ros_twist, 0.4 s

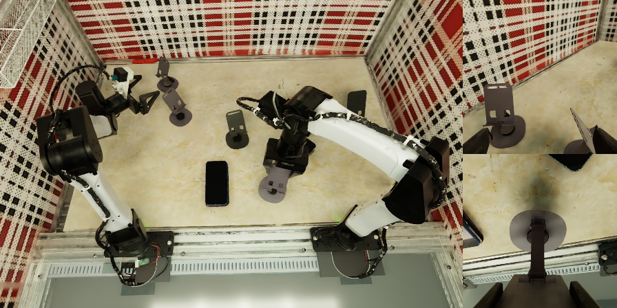R 156 -105 160, -18 11 -98, -25 -97 -6, 58. L 482 301 156, 71 -70 -11, -71 -70 -8, 90. Camera -143 24 829, 47 0 -88, -2 -100 -2

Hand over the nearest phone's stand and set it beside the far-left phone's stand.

right_twist: {linear: {x: 0.164, y: 0.184, z: 0.027}, angular: {x: 0.35, y: -0.20, z: -0.56}}
right_gripper: {position: 0.017}
left_twist: {linear: {x: -0.221, y: -0.127, z: 0.023}, angular: {x: 0.40, y: -0.17, z: -0.05}}
left_gripper: {position: 0.090}
